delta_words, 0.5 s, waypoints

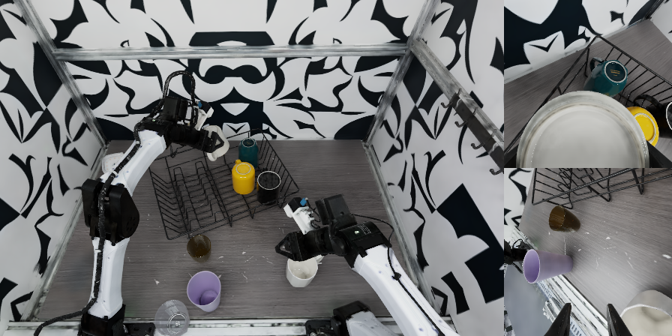R 85 703 299, -67 72 18, 71 55 44, 37. L -138 685 676, 55 68 49, 79 -22 -57, 86. Camera 889, 0 78 63, 100 0 0

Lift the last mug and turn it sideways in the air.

R right 17 down 17 near 24 tipaway 5 ccw 7 tipright 17 open 1 L right 13 down 69 away 5 tipnear 2 cw 2 tipleft 16 close 41
